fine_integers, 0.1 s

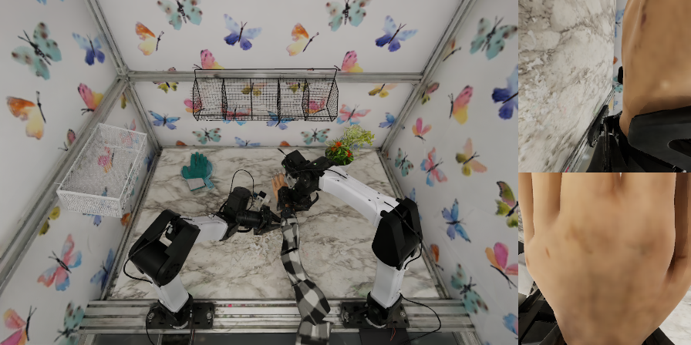R 309 -38 147, 4 30 -95, 7 -95 -29, 59. L 258 -17 129, 1 -95 -32, 2 -32 95, 2. Camera -122 70 881, 63 -1 -78, -1 -100 1
30892,-3760,14733,-28404,-881,-693,5912,25809,-1690,12853,18920,255,-45,155

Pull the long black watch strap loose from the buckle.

30242,-6245,13361,-29720,-42,132,2078,25696,-1283,12058,18981,181,-91,0
